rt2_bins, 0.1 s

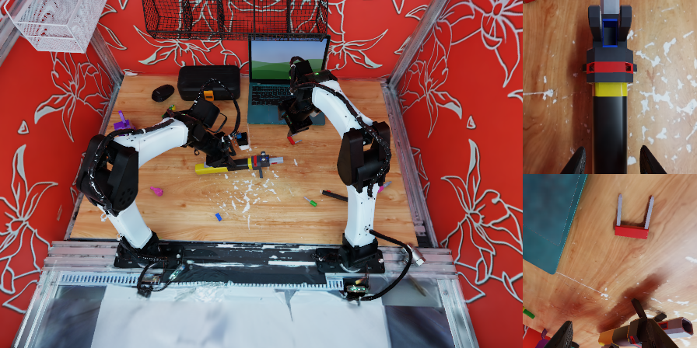R 416 -110 116, 12 31 -94, -84 -47 -27, 58. L 305 67 77, 3 -56 -83, -100 -6 0, 45. Camera -154 -33 869, 46 0 -89, 2 -100 1

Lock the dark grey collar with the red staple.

0 132 126 124 120 131 126 101 128 128 128 128 128 128 136
